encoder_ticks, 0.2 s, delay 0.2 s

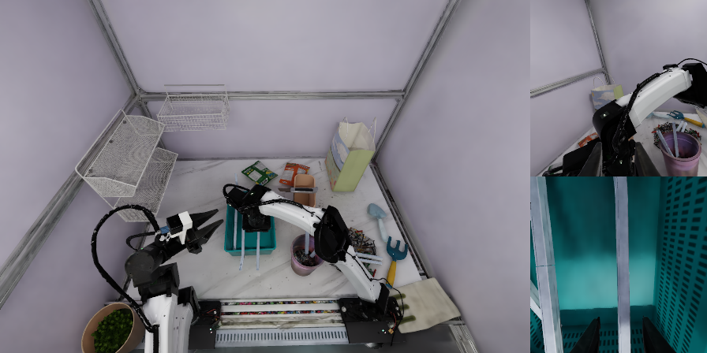R joints 56 135 124 -76 7 56, 273 76 82, 11 -2 -99, 0 -100 2, 37. L joints 15 24 26 34 72 -21, 162 177 374, 48 -86 18, -83 -51 -22, 24. Camera -127 53 877, 65 -1 -76, -2 -100 0
2685,3583,3455,1182,2130,2682,37,2214,2317,2340,2429,2864,1813,24

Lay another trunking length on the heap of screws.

2680,3570,3404,1241,2137,2675,38,2214,2317,2340,2429,2864,1813,25
